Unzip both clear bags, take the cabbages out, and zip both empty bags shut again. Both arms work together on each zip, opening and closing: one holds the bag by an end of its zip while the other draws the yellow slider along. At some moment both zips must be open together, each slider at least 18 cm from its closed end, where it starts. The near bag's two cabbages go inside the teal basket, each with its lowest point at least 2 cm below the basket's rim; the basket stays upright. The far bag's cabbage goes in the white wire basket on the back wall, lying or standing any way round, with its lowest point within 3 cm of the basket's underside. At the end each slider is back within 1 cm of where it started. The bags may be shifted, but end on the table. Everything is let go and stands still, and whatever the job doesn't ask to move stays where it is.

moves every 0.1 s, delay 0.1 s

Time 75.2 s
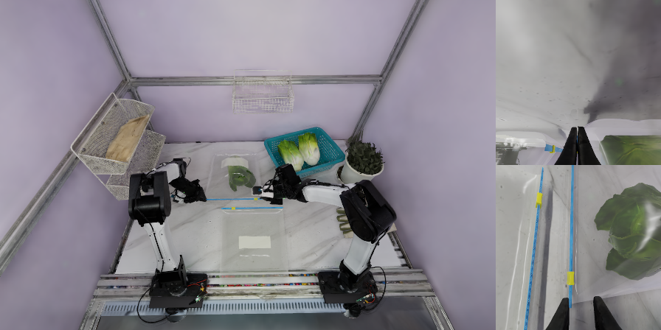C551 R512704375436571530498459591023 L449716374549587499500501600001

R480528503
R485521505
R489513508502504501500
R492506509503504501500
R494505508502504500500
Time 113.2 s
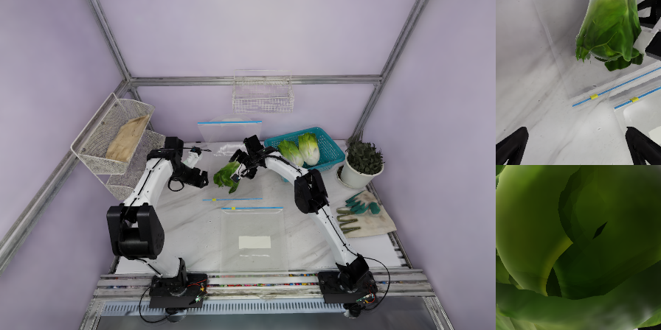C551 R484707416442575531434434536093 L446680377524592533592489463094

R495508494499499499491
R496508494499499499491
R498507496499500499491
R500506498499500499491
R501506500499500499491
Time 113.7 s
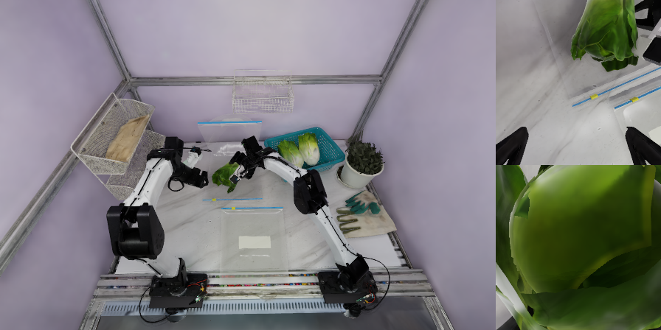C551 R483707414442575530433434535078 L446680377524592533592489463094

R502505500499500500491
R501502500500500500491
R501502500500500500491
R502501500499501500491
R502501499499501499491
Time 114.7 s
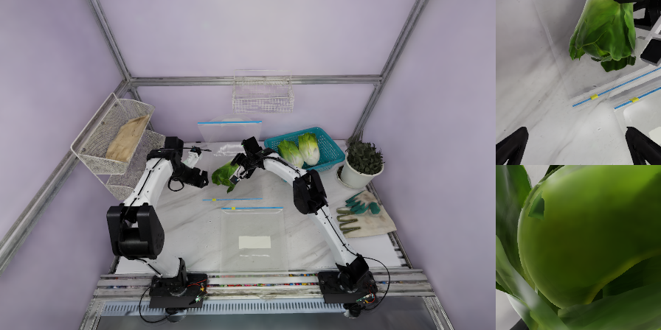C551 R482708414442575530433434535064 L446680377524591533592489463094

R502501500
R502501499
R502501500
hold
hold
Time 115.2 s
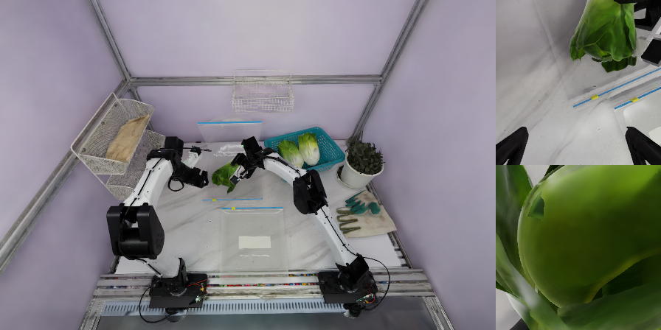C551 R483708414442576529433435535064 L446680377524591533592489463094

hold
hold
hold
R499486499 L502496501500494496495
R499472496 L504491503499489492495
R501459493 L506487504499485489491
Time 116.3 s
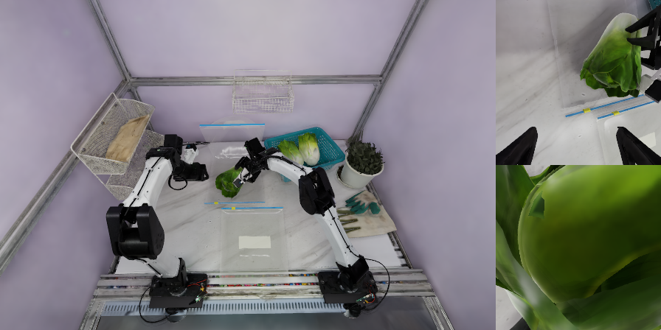C551 R490706403445580523433441545064 L449677379529589536595474485074

R498426501512510530500 L507480502502486489491
R494437508512507525500 L505482501503490492491
R504438497509508526500 L506481502503488490491
R506427496510510530500 L507479502502486489491
R512417493510511532500 L507478502502484488491
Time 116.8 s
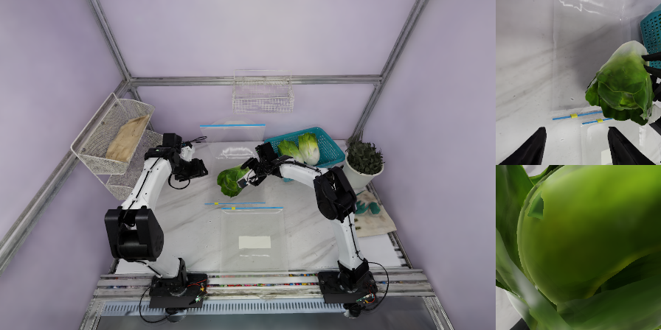C551 R494698398434569530451430553064 L450673381533585540593464501057

R505419501512508528500 L505481501502488490491
R496427509513505522500 L504484500503492494491
R500430506512505523500 L505484500503491493494
R505440500509505520500 L505485500503492493500
R512430499509507523500 L506484501502490492500
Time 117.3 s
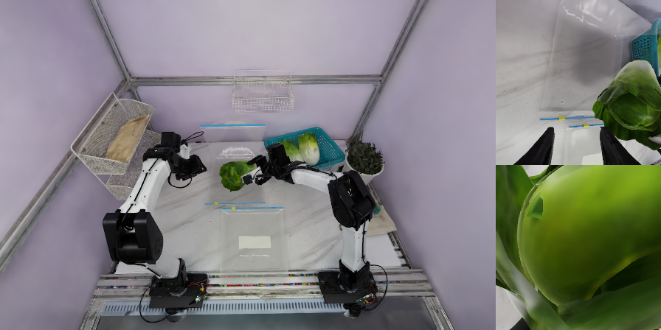C551 R499688395426555539471422556064 L451670382535582545588455514043

R514416503510508525500 L507484500502489491500
R509423504511506522500 L506487500502492493500
R509424503511505522500 L506486500502492493500
R511426501510506522500 L505486500502491493500
R517424499508507524500 L506485500502489491500
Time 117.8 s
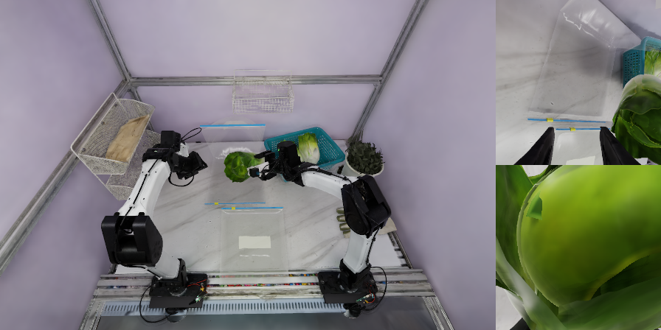C551 R504675396423543547490419558064 L452667383536580549582449524043

R513429500510505520500 L505486499502491493500
R513425501511505521500 L505487499502491493500
R514424499510506522500 L505488500501490493500
R519421498509507523500 L505488501501489492500
R516428497510505520500 L503490500502491494500
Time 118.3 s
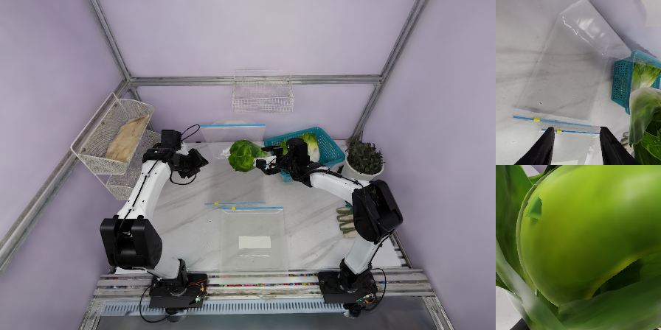C551 R510664397422532554509420560064 L454664384537577552574442533043

R516425497511505520500 L502489500502491494500
R517426495510506521500 L502488501502489493500
R521422495509507523500 L503489501501488492500
R518430495510506519500 L502492500501490495500
R518428495511506519500 L501492500501490495500
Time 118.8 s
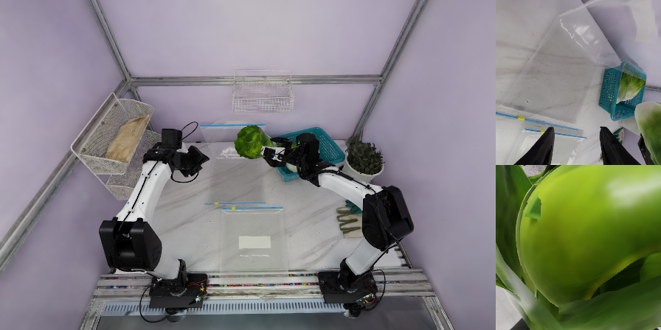C551 R516651399423520560527424559064 L456661385538573556564435541043

R520427496511508521500 L501490502501488494500
R524420498510510524500 L502488504502486492500
R521426497511508520500 L501489503502489494500
R520427495512508519500 L501489503502490495500
R521422497512509521500 L502486508502489494500
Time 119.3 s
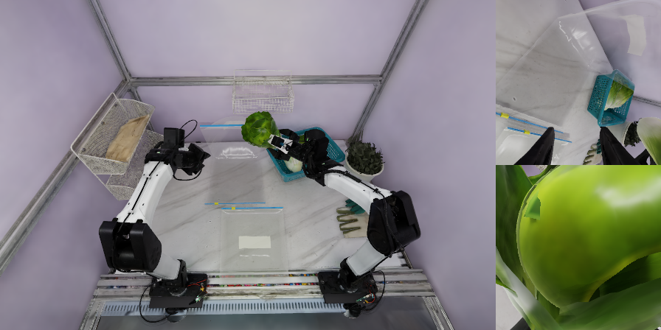C551 R521641400425510566542431558064 L457659387537571560553431549043

R518426497513508519500 L502486507502491495500
R516430495515507516500 L501487506503493497500
R518422495515508518500 L501486510502491496500
R517427493515507516500 L501491508501492497500
R515429492515506514500 L501492507502494498500
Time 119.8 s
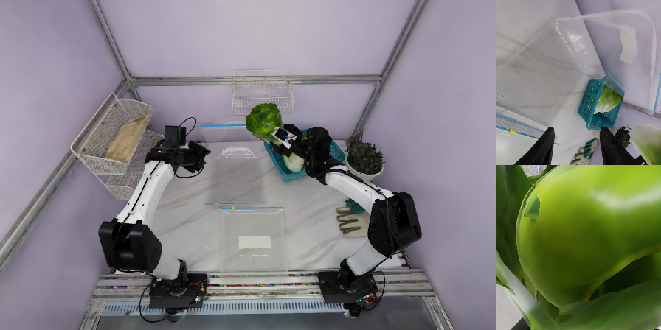C551 R524635403430504571554437557064 L459655389536569563544428553043

R516431491515506514500 L500495507501495498500
R519422495515508519500 L503490515501491496500
R518425494515508518500 L503490515501492496500
R517429492516507515500 L502492511501494497500
R519426495514509519500 L501490515501490496500
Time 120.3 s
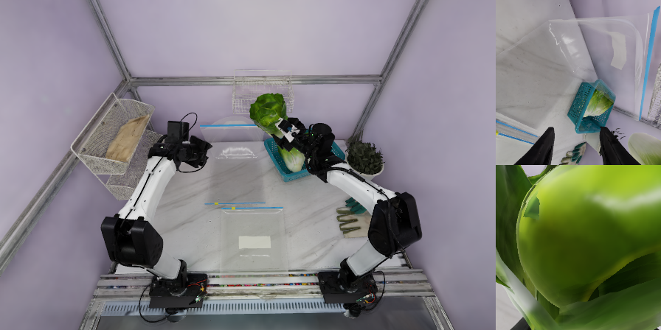C551 R526628405434497575562442553064 L461652392535567566537426556043

R518430495513508518500 L501490514500491496500
R521419500514511523500 L505485524500488494500
R518429497513509519500 L502490517500490495500
R519428502512511523500 L504489522499487493500
R516440500511509519500 L501495514499489495500
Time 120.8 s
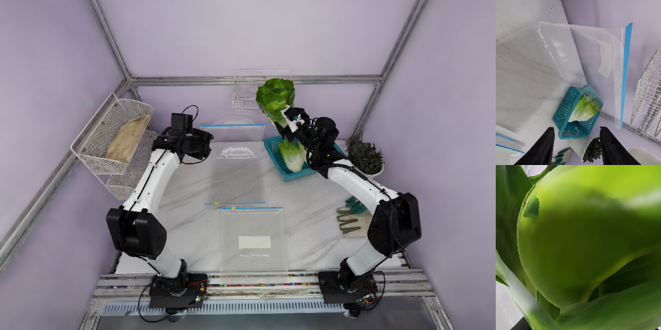C551 R529617408442487581574451546064 L463648399533564569527423559043

R516436505510511523500 L504489523499487493500
R516432507510512526500 L505487528499484491500
R514428512510513529500 L506486537499484491500
R515429515510514530500 L506490538498484491500
R512438520510513527500 L504499538497487494500
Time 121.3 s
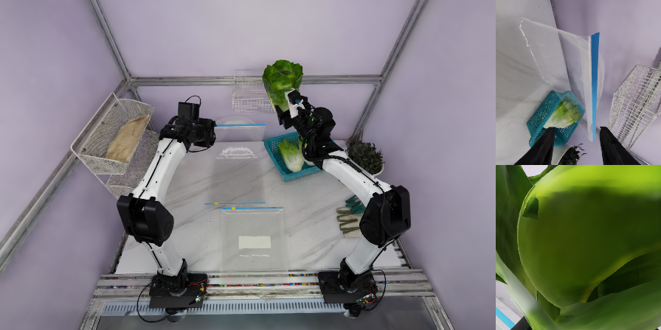C551 R531606417456478587588467535064 L466641411530560574510421561043

R509445524509511524500 L503504538497489496500
R505455525508509521500 L503510534497492498500
R502461521508508519500 L502513527497495499500
R501465515507506516500 L501513520497497500500
R504466503507505513500 L500510512497497501500
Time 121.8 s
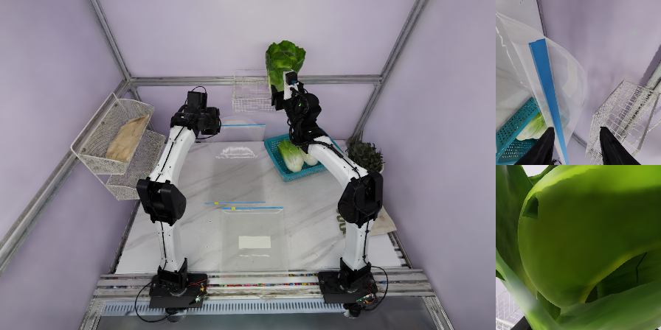C551 R529600433472470591596484524064 L469641426526559576499421561043

R506465498508504512500 L500510508497498501500
R506463496509504512500 L499512505497498502500
R505462497510503512500 L500512505497498502500
R503466496509503510500 L500512505498498502500
R504468495508503509500 L500511505498498501500
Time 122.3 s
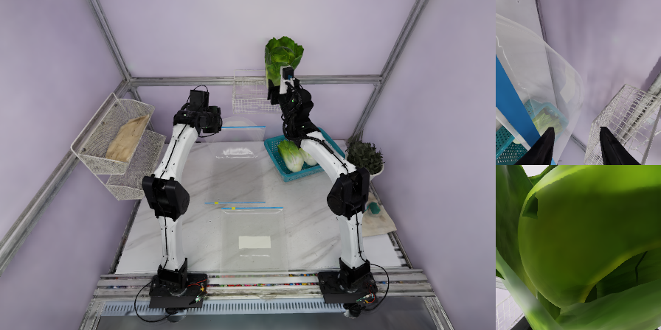C551 R528599440478469592597490520064 L469643429526560576499422562043

R504467493508502509500 L500510504
R504466492508502509500 L500510505
R504466492508502509500 L501510506
R504467492508502509500 L501508506
R505468489508502508500 L501506504
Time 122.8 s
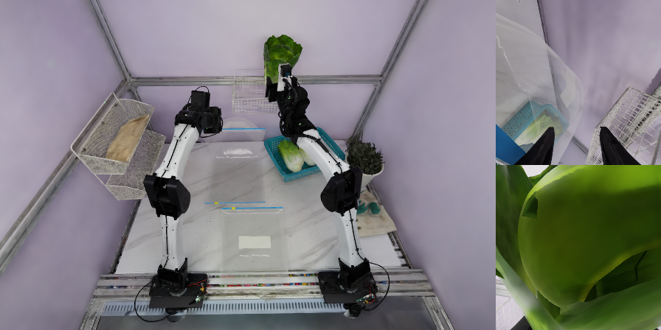C551 R527599444480469593598493518063 L470645430526561575499422563043

R506470487508501508500 L500505503
R506469485508501507500 L500505502
R506467484509501507500 L500505502
R506467484509501507500 L500505502
R506466484509501507500 L500504502
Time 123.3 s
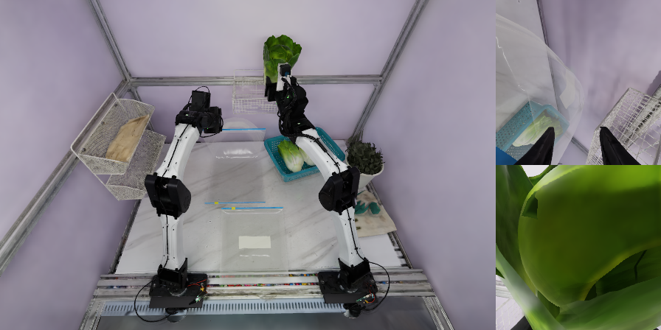C551 R527599445481470593598494518063 L470645431526561575498422563043

R506467484509501507500 L499504502
R506469486509501506500 L499503501
R507474488508500504500 L499503501
R506479490506500503500 L499503501
R505485493504500502500 L500503501
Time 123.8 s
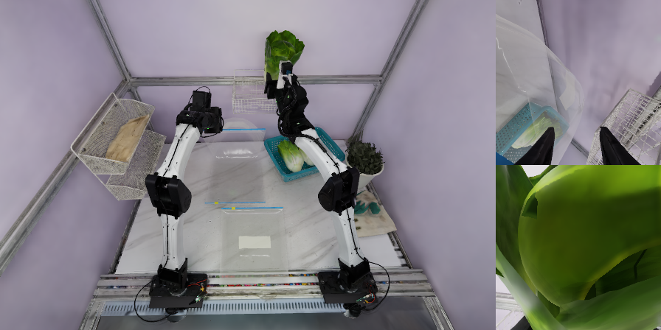C551 R527594443483463592599498517063 L470645431525561576498422563043

R504489494 L500503500
R503492495 L500503500
R503495497 L500503500
L500503499
R500505503 L500503499
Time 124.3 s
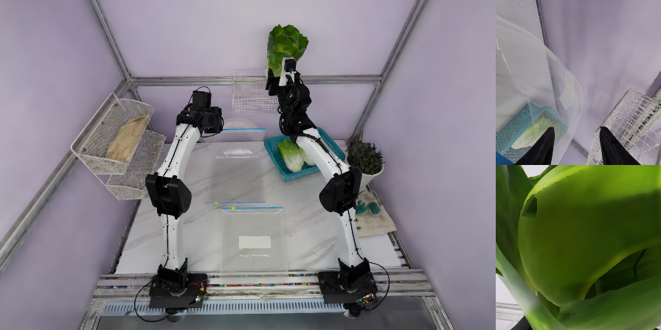C551 R528589440484459590599499517063 L470645431524560576498422563043

R499509505497500498500 L500503499
R498509505497500498500 L500503499
R498509505497500498500 L500503499
R498508504 L500503499
R498507504 L500503499
R498506503 L500503499
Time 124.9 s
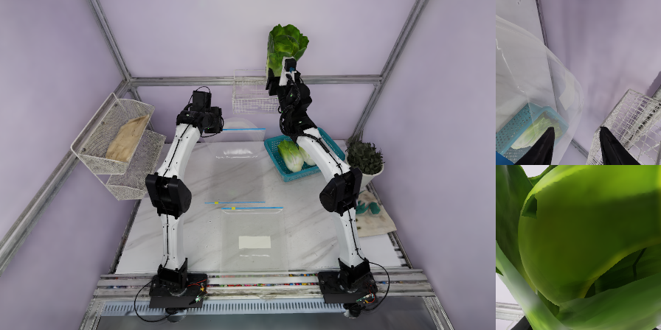C551 R528590440484460590599499517063 L470645431524560576498422563043

R498505502 L500503499
R499503502 L500503499
R499503502 L500503498
R499503502 L500503498
R499502501 L500503498
R499502501 L500503498
R499513507498500500500 L505506484495501501495
R498525513496500499500 L510510471492501501495
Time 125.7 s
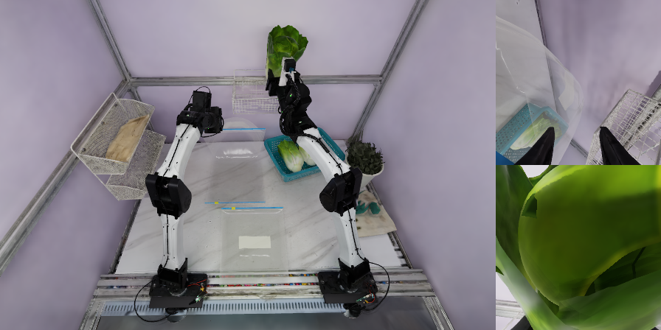C551 R528590440484461591599499517063 L470645431524560576498422562042

R497529515495500499500 L512511466491501500491
R495539519493500499500 L509512460490500500491
R496544523491500499500 L502502460494499499491
R497538519492500499500 L496481471501498498491
R497537519492500499500 L496470472505498497491
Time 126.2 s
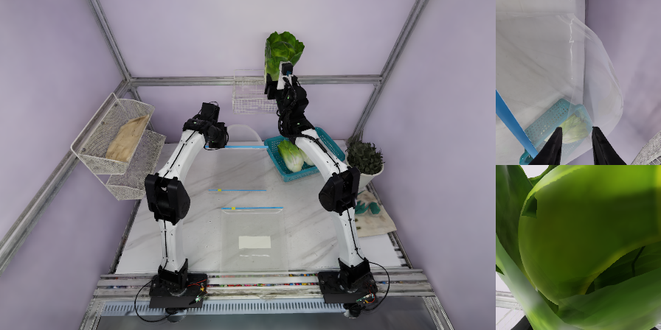C551 R527597444483466592599498517063 L474661417523576560502438578026

R497535517491500499500 L499471472506499496491
R497531515492500500500 L500479473504499497491
R498530515491500499500 L502485474504499497492
R498526513492500500500 L502489474503499497494
R500521511493500500500 L501492472502499497495
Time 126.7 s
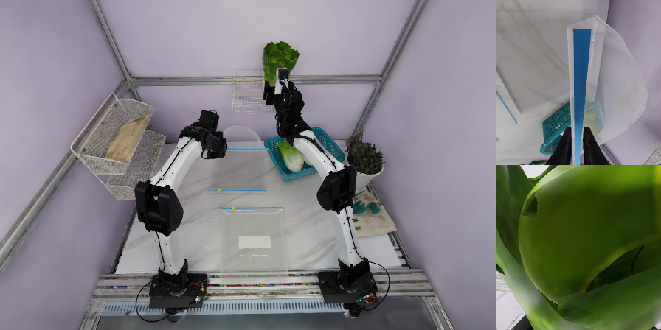C551 R526606448483474595598497517063 L473665404523581555501444583009

R500516509493500500500 L501492474503499496495
R500514508493500500500 L501494475503499496500
R500512507493500500500 L502495477503499496500
R501513507494500500500 L503498480503499495500
R500513507496500500500 L504501482503499495500
